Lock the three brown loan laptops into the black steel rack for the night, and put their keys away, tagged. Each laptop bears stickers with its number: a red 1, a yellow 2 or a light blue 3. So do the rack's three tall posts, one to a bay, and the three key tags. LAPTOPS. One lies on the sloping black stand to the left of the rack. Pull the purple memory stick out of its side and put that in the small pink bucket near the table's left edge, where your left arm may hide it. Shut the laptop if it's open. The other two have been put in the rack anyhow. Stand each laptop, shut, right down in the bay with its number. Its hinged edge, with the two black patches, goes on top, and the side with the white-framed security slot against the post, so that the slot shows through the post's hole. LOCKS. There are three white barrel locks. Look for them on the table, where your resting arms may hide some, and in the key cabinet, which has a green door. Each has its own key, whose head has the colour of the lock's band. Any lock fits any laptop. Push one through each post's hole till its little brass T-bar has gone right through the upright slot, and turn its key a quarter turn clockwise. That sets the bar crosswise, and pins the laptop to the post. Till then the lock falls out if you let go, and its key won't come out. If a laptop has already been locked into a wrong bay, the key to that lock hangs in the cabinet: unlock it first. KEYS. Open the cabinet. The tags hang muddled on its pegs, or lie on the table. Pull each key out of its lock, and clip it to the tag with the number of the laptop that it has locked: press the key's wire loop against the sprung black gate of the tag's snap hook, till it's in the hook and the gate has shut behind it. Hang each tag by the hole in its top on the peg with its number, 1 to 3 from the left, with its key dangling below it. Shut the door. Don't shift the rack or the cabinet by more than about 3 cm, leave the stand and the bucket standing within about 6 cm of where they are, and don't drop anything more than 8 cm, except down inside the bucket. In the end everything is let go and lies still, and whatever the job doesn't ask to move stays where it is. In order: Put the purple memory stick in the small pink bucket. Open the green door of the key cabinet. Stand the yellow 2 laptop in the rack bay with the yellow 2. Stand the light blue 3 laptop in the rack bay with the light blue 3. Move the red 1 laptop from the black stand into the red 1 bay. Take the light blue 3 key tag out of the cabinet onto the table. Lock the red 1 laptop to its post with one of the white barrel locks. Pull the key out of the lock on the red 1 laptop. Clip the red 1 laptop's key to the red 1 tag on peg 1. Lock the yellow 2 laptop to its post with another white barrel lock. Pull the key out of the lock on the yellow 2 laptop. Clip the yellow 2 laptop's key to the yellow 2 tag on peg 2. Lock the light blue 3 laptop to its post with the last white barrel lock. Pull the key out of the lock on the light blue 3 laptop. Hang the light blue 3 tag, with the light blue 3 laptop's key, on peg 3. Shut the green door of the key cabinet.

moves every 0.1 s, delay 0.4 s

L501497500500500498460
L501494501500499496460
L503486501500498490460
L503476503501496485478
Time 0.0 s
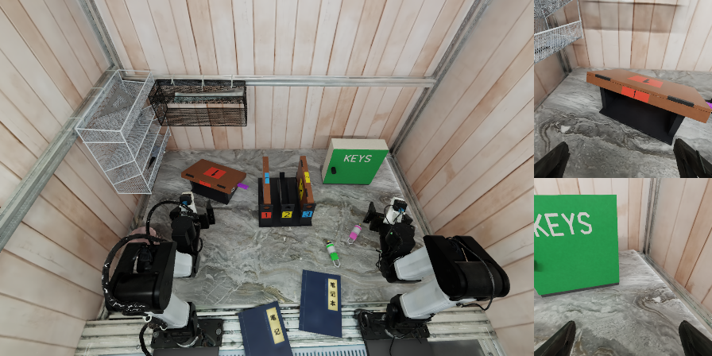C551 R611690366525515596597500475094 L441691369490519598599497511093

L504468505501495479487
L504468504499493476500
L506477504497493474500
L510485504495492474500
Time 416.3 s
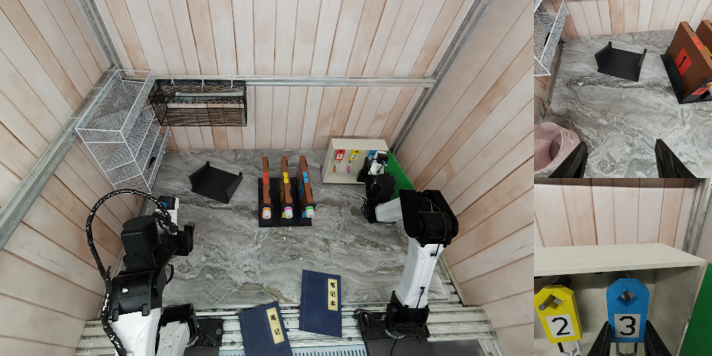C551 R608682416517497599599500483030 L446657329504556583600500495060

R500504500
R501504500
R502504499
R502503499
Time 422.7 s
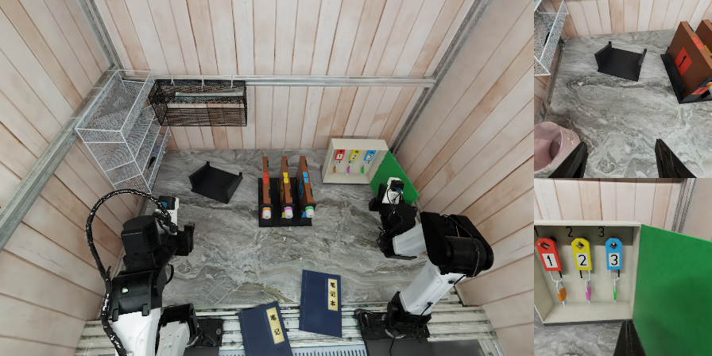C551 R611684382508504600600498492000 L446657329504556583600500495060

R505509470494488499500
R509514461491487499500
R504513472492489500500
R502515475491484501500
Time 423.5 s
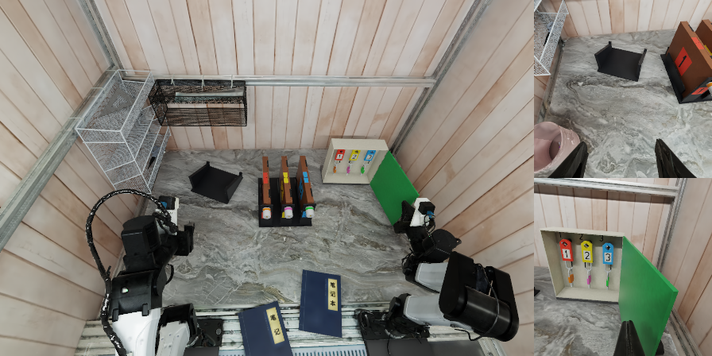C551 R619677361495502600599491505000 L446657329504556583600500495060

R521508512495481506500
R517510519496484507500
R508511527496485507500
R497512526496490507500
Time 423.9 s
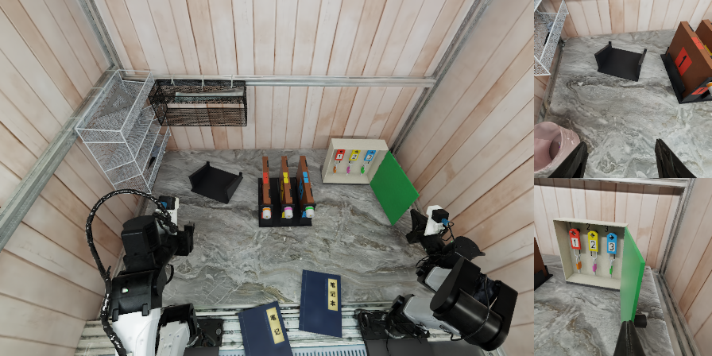C551 R628678356484507598598492517000 L446657329504556583600500495060

R487510522497494505500
R476511509497497505500
R474511503496500505500
R470513498495502506500
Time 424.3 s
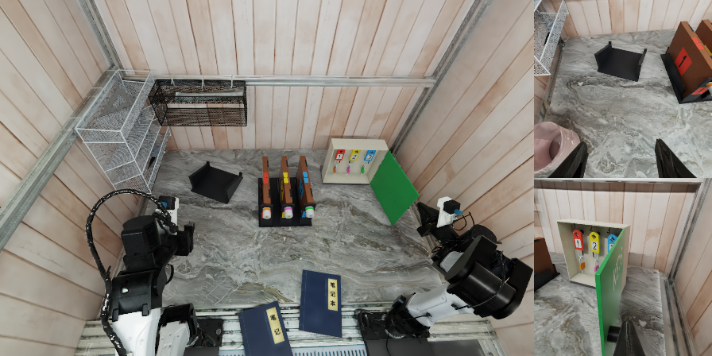C551 R634678364471507596595494529000 L446657329504556583600500495060

R465509498496503505500
R464507501497503504500
R465507503497504504500
R471507507497504504500
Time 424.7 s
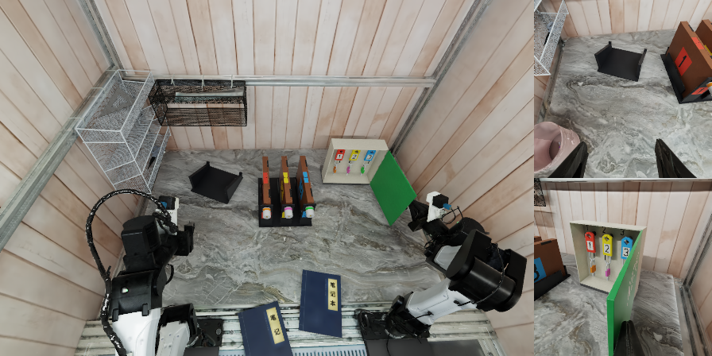C551 R623679366466507594594496534000 L446657329504556583600500495060

R476507508497505504500
R483508509497506503500
R493508506497506503500
R496507506497505503500
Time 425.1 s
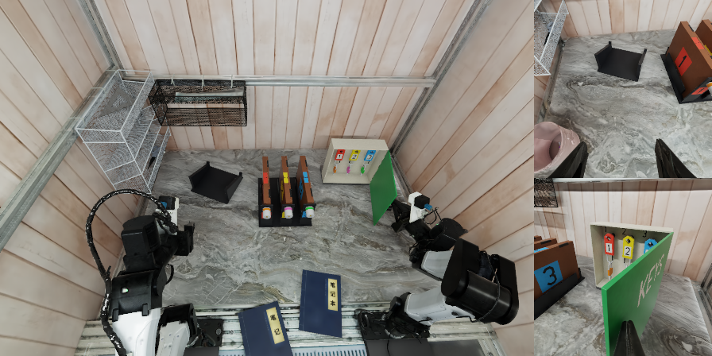C551 R608679365464507593593496536000 L446657329504556583600500495060

R497507506497505503500
R494507506497504503500
R494507506497503503500
R496507505497503502500
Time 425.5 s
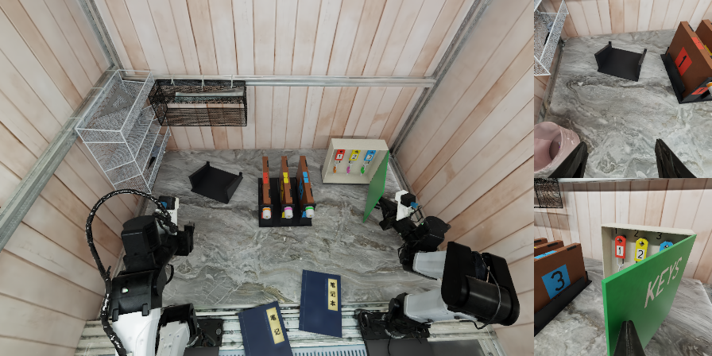C551 R602679367465507593594497535000 L446657329504556583600500495060

R496508505497503502500
R495508505497502502500
R495508505497502502500
R499508504497502502500
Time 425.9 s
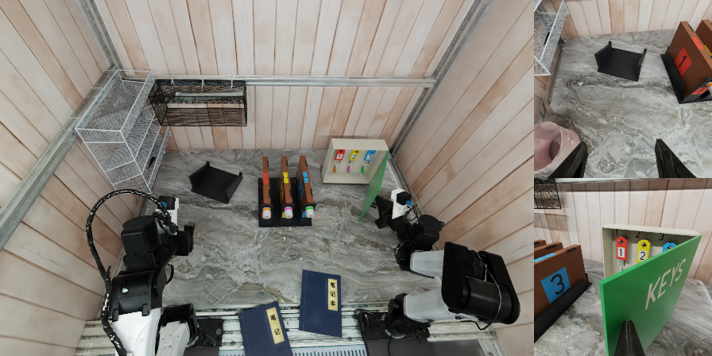C551 R599679369466507594594497534000 L446657329504556583600500495060

R501508503497502502500
R503508503497502502500
R503508503497502502500
R503508503497502502500
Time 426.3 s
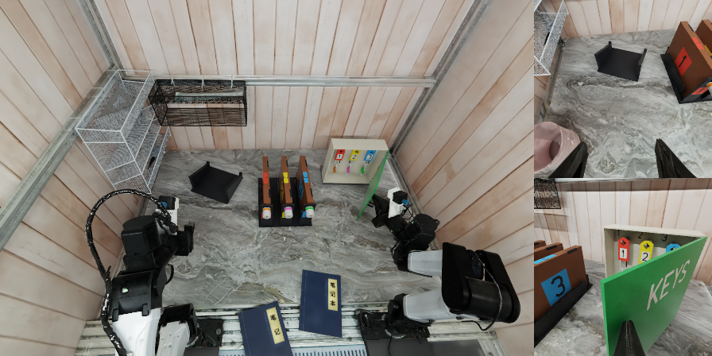C551 R597679369466507594594497534000 L446657329504556583600500495060

R503508503497502502500
R502508503497502502500
R502505502
R501502501
hold
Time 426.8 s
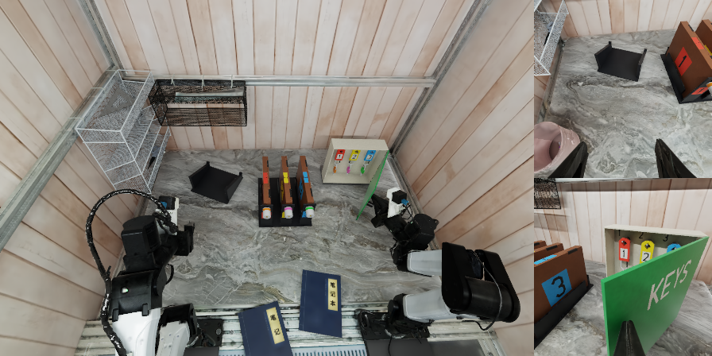C551 R597680370467507594594498533000 L446657329504556583600500495060

R490500507
R478500513
R470499521
R470496526502500500500
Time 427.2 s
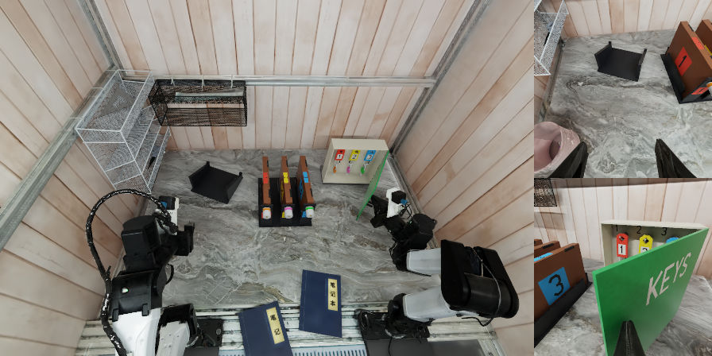C551 R597681370468508594595499532000 L446657329504556583600500495060

R474494530503502501500
R477493532503503501500
R480493532503503501500
R483492532503503500500
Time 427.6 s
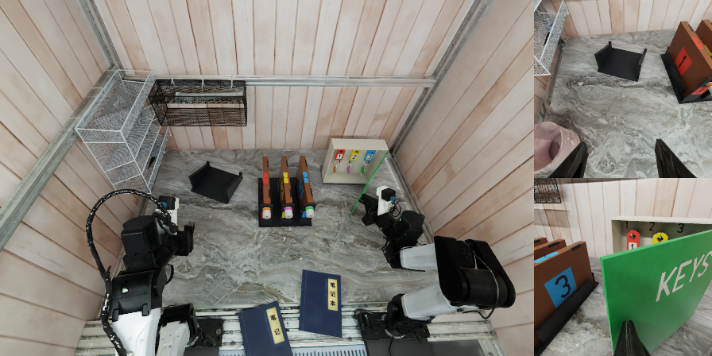C551 R587683374465510593594500535000 L446657329504556583600500495060

R487492531502503500500
R488493530502503500500
R491496527
R492500525
